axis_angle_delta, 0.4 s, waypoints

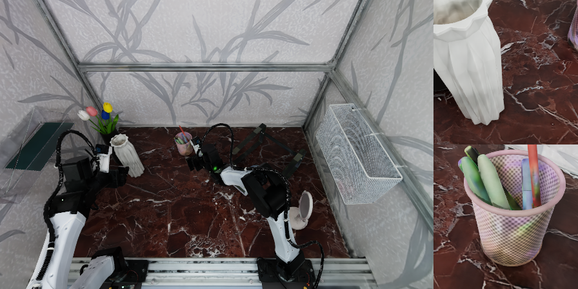R 468 50 106, 73 55 -41, 60 -80 0, 93. L 298 322 238, 81 -6 -58, -8 -100 0, 75. Camera -119 -54 885, 64 0 -77, 0 -100 0

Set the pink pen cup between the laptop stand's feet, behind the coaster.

right position: 0.9 0.2 0.8; rotation: -0.12 -0.23 -0.97 0.8; gripper: 9.4
left position: 0.0 0.0 0.0; rotation: -0.44 0.53 -0.72 0.1; gripper: 7.5
